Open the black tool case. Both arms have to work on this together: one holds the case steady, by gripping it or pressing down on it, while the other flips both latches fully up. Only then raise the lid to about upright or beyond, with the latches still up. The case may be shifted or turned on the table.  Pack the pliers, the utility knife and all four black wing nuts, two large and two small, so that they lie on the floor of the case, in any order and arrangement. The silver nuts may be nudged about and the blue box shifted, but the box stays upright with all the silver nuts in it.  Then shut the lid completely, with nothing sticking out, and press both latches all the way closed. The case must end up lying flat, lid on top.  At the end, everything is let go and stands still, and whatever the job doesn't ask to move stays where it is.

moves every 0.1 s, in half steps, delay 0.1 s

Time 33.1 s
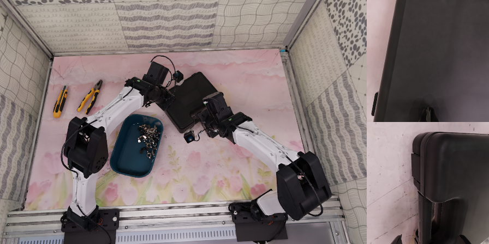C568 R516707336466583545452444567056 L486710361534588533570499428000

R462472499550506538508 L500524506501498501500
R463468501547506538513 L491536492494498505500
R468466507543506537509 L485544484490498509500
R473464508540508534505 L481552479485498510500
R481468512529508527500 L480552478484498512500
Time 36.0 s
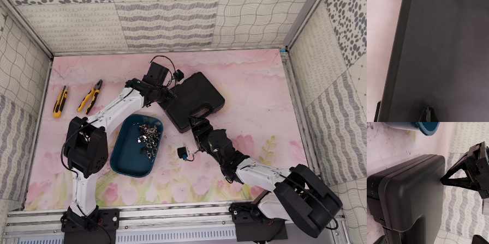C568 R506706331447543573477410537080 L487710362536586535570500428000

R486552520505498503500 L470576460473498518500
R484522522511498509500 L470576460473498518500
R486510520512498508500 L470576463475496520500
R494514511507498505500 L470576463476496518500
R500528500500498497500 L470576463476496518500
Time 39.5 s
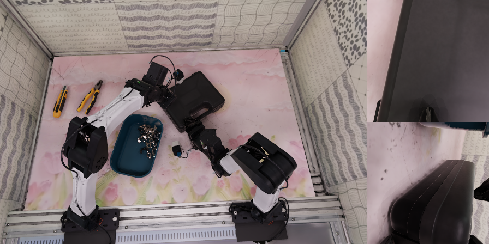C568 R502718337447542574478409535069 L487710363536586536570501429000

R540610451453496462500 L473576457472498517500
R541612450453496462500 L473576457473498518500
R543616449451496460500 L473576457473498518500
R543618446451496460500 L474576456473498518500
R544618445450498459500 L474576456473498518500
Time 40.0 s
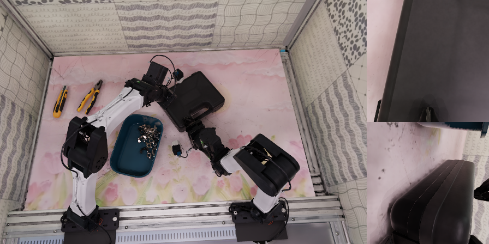C568 R502718337447543573477410537069 L486710363535586536570501429000

R544618445449498457500 L474576456472498517500
R546618443446498457500 L474578456472498517500
R547620442446498457500 L474578456472498517500
R549620441445496456500 L475578453472500517500
R547610442447496459505 L474574456475498517500
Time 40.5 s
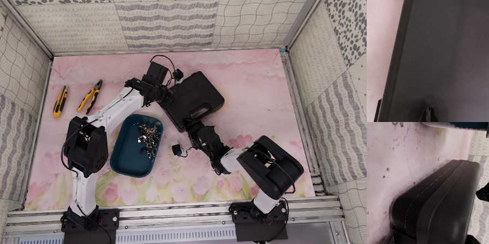C568 R502718337449548571474412541066 L486710363535586536570501429000

R547608442446496457500 L474574456475498517500
R548606439446498457500 L474574456475498517500
R548606439445498456500 L474574456475498517500
R549604438445498456500 L474574456475498517500
R551602437445496456500 L476574455474500515500
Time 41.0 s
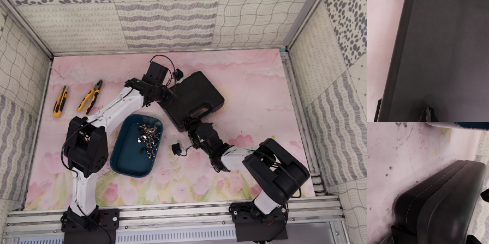C568 R502718337451554568471416545066 L486710363535586536571501429000

R554604434445496456500 L476574455474500515500
R554606434447496459505 L476574455474500515500
R554606434450496462500 L476574455472500517500
R552604435457496466509 L476574455472500517500
R551602437461496471500 L476574455474500515500
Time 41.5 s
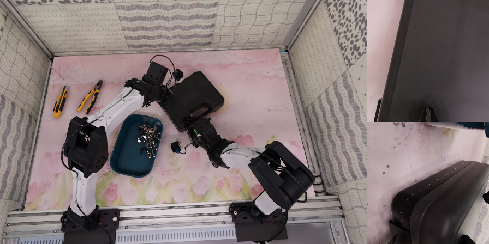C568 R502717337453560565467420550058 L486710363535586536571501429000

R543586443474498480507 L476574455474500515500
R538568450488498489506 L476574455474500515500
R531548459501498499510 L476574455474500515500
R521528473510498505507 L476574455472500517500
R509508486519498513510 L476574455472498517500
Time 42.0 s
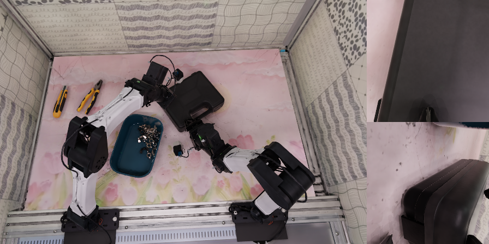C568 R504718334451554568471416546072 L486710363535586536571501429000

R500490500526498517506 L476574455474498515500
R497488503520500514500 L476574455474500515500
R498492504512500505500 L476574455474500515500
R499496501507498502500 L476574455472500517500
R499496501 L476574455472498517500
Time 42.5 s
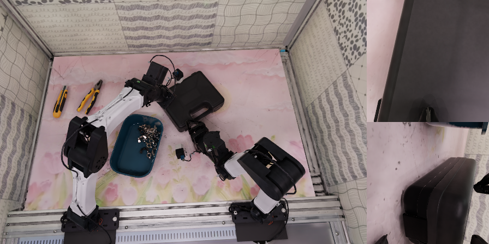C568 R505718334447543573477410537077 L486710363535586536571501429000

R499496501 L476574455474498515500
R499496501 L476574455474500515500
L476574455474500515500
L476574455474500515500
L476574455472500517500
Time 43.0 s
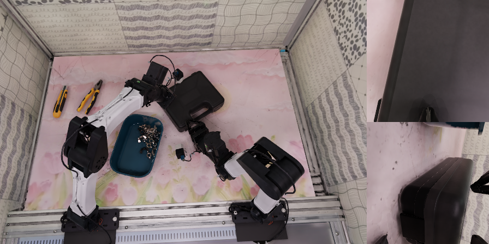C568 R505717334446542573477409535077 L486710363535586536571501429000

L476574455474500515500
L476574455474498515500
R499514499497500497500 L476574455474498515500
R500528500495500497500 L476574455472500517500
R494528508495500497500 L476576455472500517500
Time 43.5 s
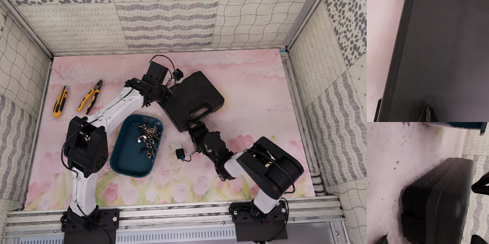C568 R505718334446541574477409535077 L486710363535586536571501429000

R491530514493500495500 L476574455474500515500
R486530518491500492500 L476574455474498515500
R486530518491500492500 L476574455472498517500
R492530509489500491500 L476574455472500517500
R499530501489500491500 L476574455474500515500
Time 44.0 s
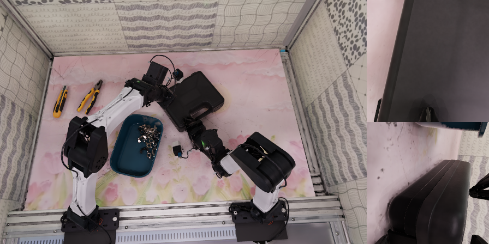C568 R501718338446539574479408533077 L486710363535586536571501429000

R504532496489500491495 L476574455474500515500
R503532495488500489495 L476574455474500515500
R505530493489500491490 L476574455472500517500
R505528493489500491490 L477574453472500517500
R506526495491500492490 L476574455474500515500
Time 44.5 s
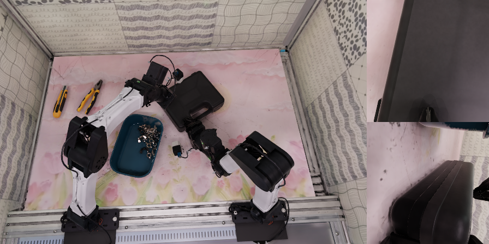C568 R501719337446540574478408533068 L486710363535586536571501429000

R506526495491500492490 L476574455474498515500
R506526495491500492495 L476574455472500517500
R505526493491500492495 L476574455472500517500
R508526491482500486495 L476574455474500515500
R511528485476500482505 L476574455474500515500
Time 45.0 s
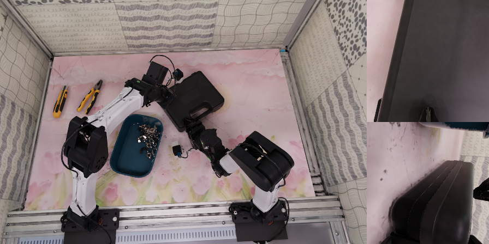C568 R501719337446540574478408534068 L486710363535586536571501429000

R514526482468500475500 L476574455472500517500
R516526478461500471505 L477574453472500517500
R517526477455500467500 L476576455472500517500
R520532474453500464500 L476578452472500517500
R521540473453500464500 L478580450472500517500
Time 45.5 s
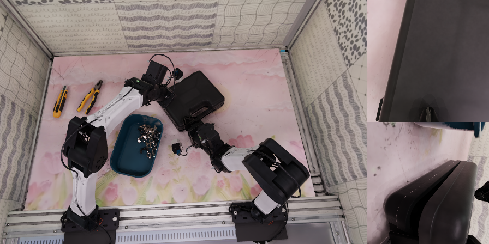C568 R501715338450552569471415543067 L486709364535586537571502430000

R523546469453500464500 L479582446472500517500
R526550466454498466500 L482586444469500517500
R529550464457498466500 L482586441469502517500
R529552461459498469500 L483588438466502516500
R531552459459498469505 L484588437466502516500
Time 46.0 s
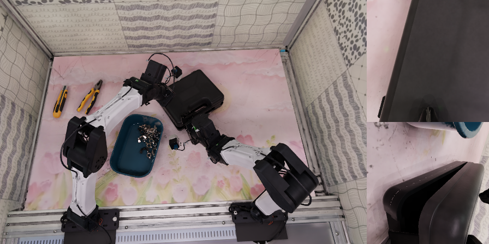C568 R501713338455563563466423553069 L485709366534585540572504431000

R529548461464498471500 L484588437466502516500
R529540464466496474500 L484586437466502516500
R525530468473496479500 L481582439466502516500
R517510480482498486505 L479574443469502517500
R517512477484498488500 L479574443469502517500
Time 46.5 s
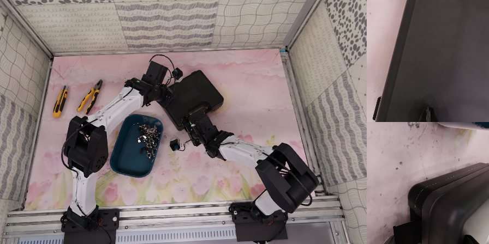C568 R503716336461574555458433561063 L486710365534586538571503430000

R516514478485498489500 L479574443469502517500
R516518478486498491505 L479574443468500515500
R517520480486498491500 L479574443468502515500
R515522481491498492500 L479576443469502517500
R514522482493498495500 L479576443469502517500
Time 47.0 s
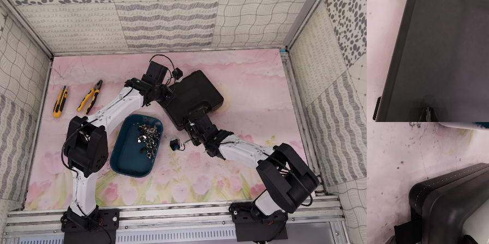C568 R503716336461575554458433562062 L486710365534586538571503430000

R509514486501500501514 L479574443468502515500
R505508493509500508500 L479574443468502515500
R500498500518500514508 L479574443469502517500
R494482508524500518500 L479574443469502517500
R494482508518500514500 L479574443468502515500
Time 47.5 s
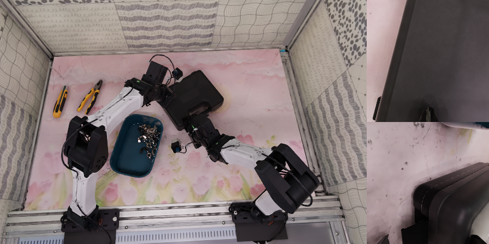C568 R503718335457568559462427557075 L486710365534586538571503430000

R495480510514500509500 L479576443468502515500
R494480511508500506500 L479574443469502517500
R497486505505500503500 L479574443469502517500
R499492501 L479574443469502517500
R500494500 L479576443468502515500
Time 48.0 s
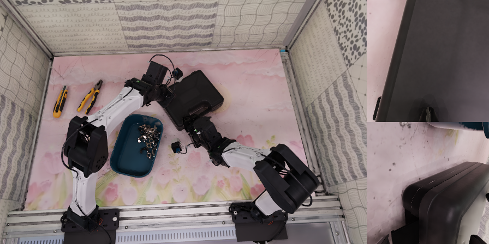C568 R502716336454563562465423552075 L486710365534586538571503430000

R501496501 L479574443468502515500
R501496501 L479574443469502517500
L479574443469502517500
L479574443469500517500
L479576443468502515500
L479574443468502515500
L479574443469502517500
L479574443469502517500
L479574443468502515500
L479574443468502515500
L479574443469502517500
R498502504 L479574443469500517500
R495510510 L479574443469502517500
R493516514500502500500 L479574443468502515500
R490520519 L479574443469502517500
R492522518499504499500 L479574443469502517500
R493518517497504500500 L479576443468502515500
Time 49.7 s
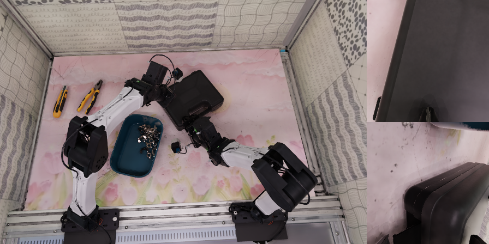C568 R502718336455564562464423553075 L486710365534586538571503430000

R498512510496502498495 L479574443468502515500
R501516501492502497495 L479574443469502517500
R507520496488502492490 L479574443469502517500
R512524489485502489490 L479574443469502517500
R513526488485502489490 L479576443468502515500
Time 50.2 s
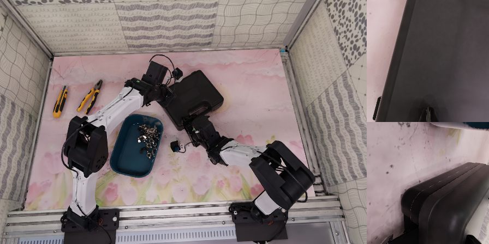C568 R502717337455564562464423553065 L486710365534586538571503430000

R513528488486502491490 L479574443468502515500
R512530489486502491492 L479574443468502515500
R510532491486502491494 L479574443468502515500
R512532489485502489495 L479574443469502517500
R512530489484502488495 L479574443469502517500
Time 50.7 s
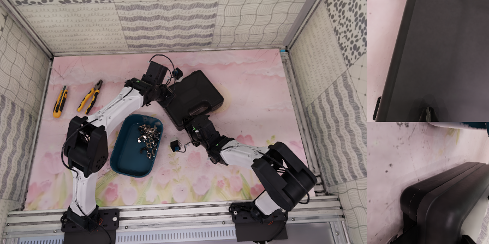C568 R502716337455565562464424554059 L486710365534586538571503430000

R512528489480502486505 L479574443468502515500
R512526487477500483500 L481576442468502515500
R514526485476500482500 L481576442468502515500
R517530483474500480500 L481578439468502515500
R518534481473500479500 L483578438468502515500
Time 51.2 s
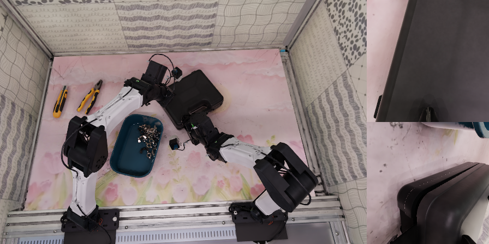C568 R501714338457568559463427557059 L485710366534585539572503430000

R521536479473500479500 L484580437468502515500
R521538479474500480500 L483582435466502516500
R523538477478500482500 L486582433465504515500
R523540477480500483500 L486584433465504515500
R524540476480500483500 L486584433465504515500
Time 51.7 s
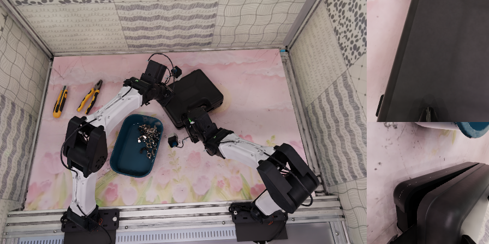C568 R501712338459571557461430560059 L485709366534585540572504431000

R524540476481500485500 L486584433465504515500
R524540476481500485500 L486584433465504515500
R524542476481500485500 L486584433465504515500
R524542476481500485500 L486584433465504515500
R521538481492500491514 L486584433465504515500
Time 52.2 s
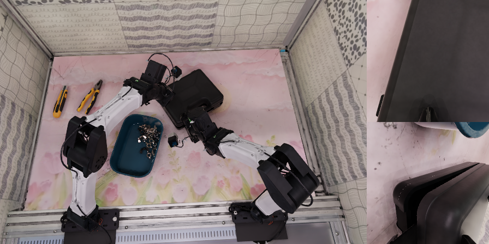C568 R501712338459571557461430560059 L485709366534585540572504431000

R516536485501500499500 L486584433465504515500
R510526494505500503496 L486580435466502516500
R491496514522500516504 L484574440468502515500
R489496515526500517508 L484574440468502515500
R491496514525500516507 L484574440468502515500
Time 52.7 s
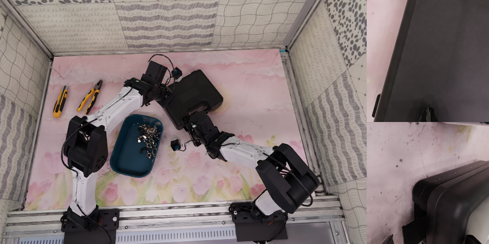C568 R504717335459571557461430559075 L485710365534586539572503430000

R486488518520500514500 L484574440468502515500
R485486516515500511500 L484576440468502515500
R487488512511500509500 L484574440468502515500
R490492509508500506500 L484574440468502515500
R493496507507500505500 L484576440468502515500
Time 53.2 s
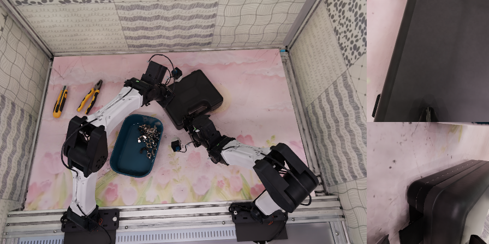C568 R503716337456565562464424555075 L485710365534586539572503430000

R494498505505500503500 L484574440468502515500
R496496504 L484574440468502515500
R496496504 L484576440468502515500
R497496503 L484576440468502515500
L484576440468502515500
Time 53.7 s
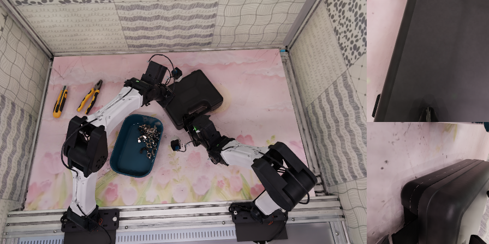C568 R502716338455563563466422553075 L485710365534586539572503430000

L484576440468502515500
L484576440468502515500
R523498496507500505500 L484576440468502515500
R544494493515500511500 L484574440468502515500
R565488507519500513500 L484574440468502515500
R569468530522500516500 L484576440468502515500
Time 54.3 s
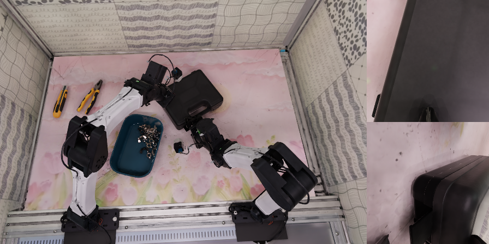C568 R508718336455560566468420551075 L485710365534586539572503430000

R552466534518498514500 L484574440468502515500
R543462537520492514500 L484576440468502515500
R539458538522488516500 L484574440468502515500
R537462536520488514500 L484574440468502515500
R546468540519490513505 L484574440468502515500
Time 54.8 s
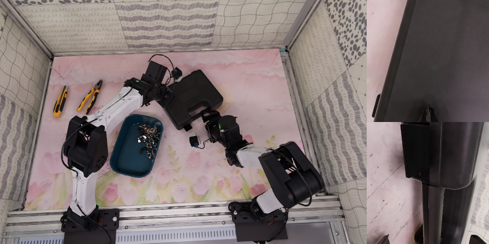C568 R523715346455551574475414544075 L485710365534586539572503430000

R544474538518486511505 L484574440468502515500
R536480532515486511500 L484574440468502515500
R529484536512486508500 L484574440468502515500
R516484539509486508500 L484576440468502515500
R503490546508486506500 L484576440468502515500
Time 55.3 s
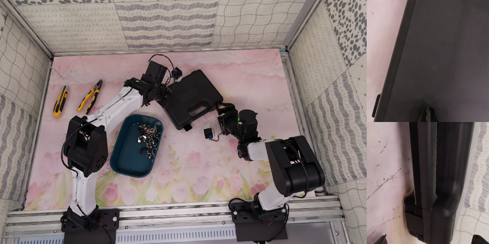C568 R534715352453545576478411540079 L485710365534586539572503430000

R497496548508488506500 L484574440468502515500
R491512529504490504500 L484574440468502515500
R488524511497492503500 L484574440468502515500
R490530498494494502500 L484574440468502515500
R493544493487496501500 L484574440468502515500
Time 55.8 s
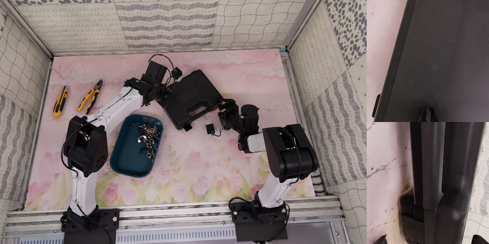C568 R535718358450543575478410537079 L485710365534586539572503430000

R495546488486496499500 L484574440468502515500
R497550484482498497500 L484574440468502515500
R494550490479498497500 L484574440468502515500
R490550498478498496500 L484576440468502515500
R487550506478500496500 L484574440468502515500
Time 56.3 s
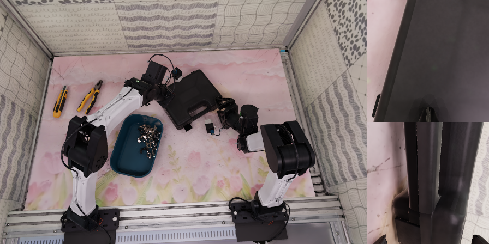C568 R534717361449540576479408534079 L485710365534586539572503430000

R482552510478500496500 L484576440468502515500
R484552500476500497500 L484574440468502515500
R489552494476500497500 L484574440468502515500
R488550487477498499500 L485574438468502515500
R488548487477498499500 L485574438468502515500
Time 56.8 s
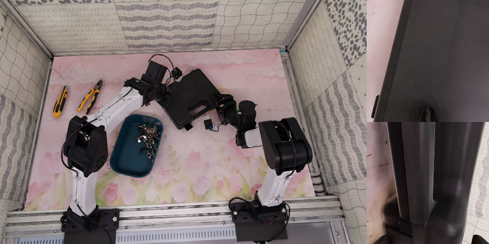C568 R533717364449540577478408533079 L485710365534586539572503430000

R488544487480498499495 L485574438468502515500
R488538489483498499495 L485576438468502515500
R488534489484498500490 L485574438468502515500
R488528492487498501490 L485576438468502515500
R488526492487498501490 L485574438468502515500
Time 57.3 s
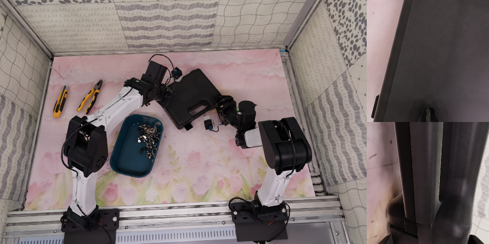C568 R533719364450541576478409535069 L485710365534586539572503430000

R488524492489498499492 L485576438468502515500
R488528489486498499495 L485574438468502515500
R488532487483498499495 L485576438468502515500
R495558473472498495505 L484576440468502515500
R500582457461500492500 L485576438468502515500
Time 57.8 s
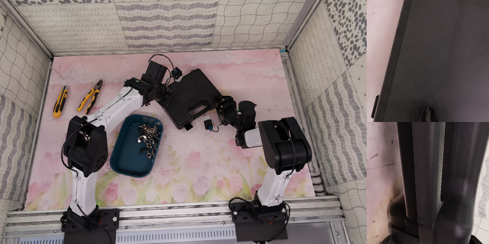C568 R533719364450541576478409535069 L485710365534586539572503430000

R501588453458500492500 L485574438468502515500
R502592451455500492500 L484574440468502515500
R502592448454500490500 L485576438468502515500
R502594448451500490500 L485574438468502515500
R502594445450500488500 L485576438468502515500
R503596444450500488500 L485574438468502515500
R505598442448500487500 L485574438468502515500
R504598441446500487500 L485576438468502515500
R505600439444500485500 L485576438468502515500
R505602437444500485500 L485576438468504515500
R505604434443500487500 L485576438468504515500
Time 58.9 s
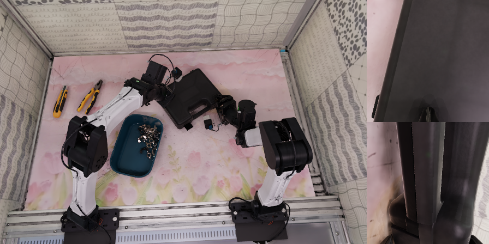C568 R533718364450543575477410536066 L485710365533586539572504431000

R507606432444502485505 L485574438468502515500
R508608431444502485500 L485574438468502515500
R508610431441502485500 L485574438468502515500
R510608430440502484500 L485574438468504515500
R509608428439500482500 L485576438468504515500
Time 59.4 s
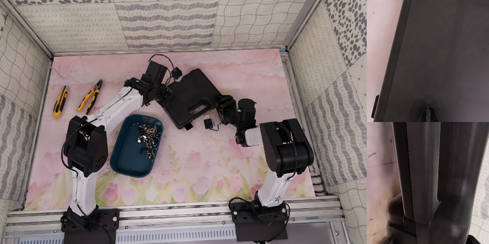C568 R533718364451544575476410538066 L485710365533586539572504431000

R510608427439502482500 L485574438468502515500
R510606427439502482500 L485576438468502515500
R512606426437502481500 L485574438468502515500
R512604426436502479500 L485576438468504515500
R512602423436502479500 L485574438468504515500
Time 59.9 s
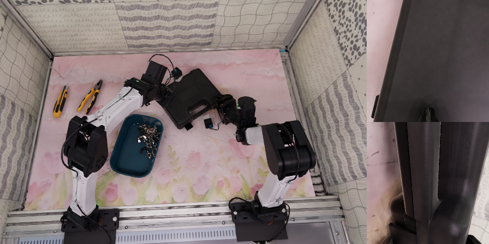C568 R534718364452549573473413541068 L485710366533586539572504431000

R512602423435502478500 L485576438468504515500
R512600420435502478500 L485574438468502515500
R513600419435502478505 L485576438468502515500
R514598416433502479500 L484576437468502515500
R514598416433502479500 L484576437468504515500
